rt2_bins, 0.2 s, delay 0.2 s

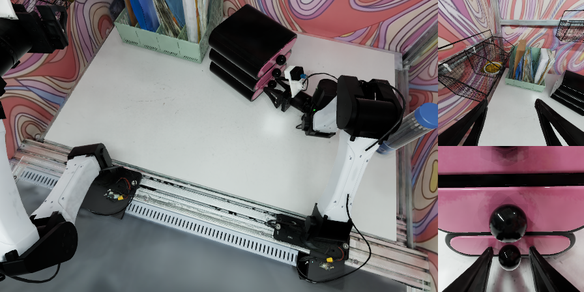R 446 -105 32, 45 88 -13, 89 -45 -1, 54. L 198 362 387, 93 23 -27, 24 -97 0, 72. Camera -96 -66 696, 38 10 -92, 28 -96 0

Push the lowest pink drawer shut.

0 118 111 130 122 133 129 89 128 128 128 128 128 128 63
